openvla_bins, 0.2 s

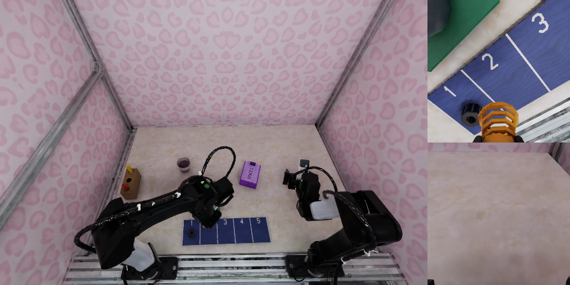R 392 139 926, 19 -45 87, 98 6 -18, 92. L -30 300 758, 0 66 76, 80 45 -39, 24. Camera 884, -1 -64 -77

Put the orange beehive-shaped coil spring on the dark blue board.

128 128 128 128 128 128 255 129 138 132 127 127 127 55
